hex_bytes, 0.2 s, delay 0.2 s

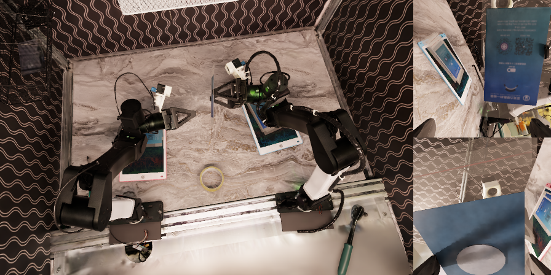R 17 685 360, -99 -7 -8, -8 98 21, 80. L -67 730 315, 96 11 27, 21 -91 -36, 91. Camera 918, -1 95 31, 100 2 0

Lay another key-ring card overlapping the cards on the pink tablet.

8008008008008008002AB80C82D83B79D7D87AB009
